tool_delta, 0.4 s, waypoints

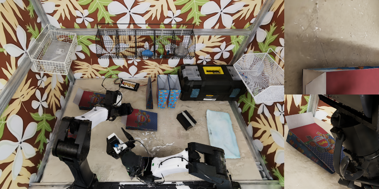R -122 705 315, -52 8 85, 82 -23 52, 80. L -92 807 518, 43 77 46, 89 -46 -7, 80. Camera 878, 0 78 62, 100 0 0

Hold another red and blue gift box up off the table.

R501500500501499500501 L498497504500498500501
